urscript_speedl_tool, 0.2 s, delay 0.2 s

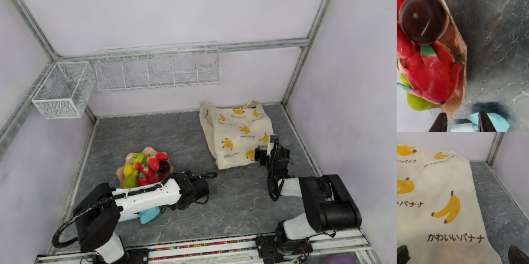R 307 776 524, 17 34 92, 98 -13 -14, 96. L -163 775 324, -50 72 48, 56 69 -46, 30. Camera 873, -2 78 63, 100 3 0

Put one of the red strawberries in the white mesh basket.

speedl(in_tool([0.000, 0.000, 0.000, 0.00, 0.00, 0.00]), a=5) # right
rq_move(1) # right
speedl(in_tool([0.071, -0.106, -0.050, -0.48, -0.02, -0.87]), a=5) # left
rq_move(144) # left
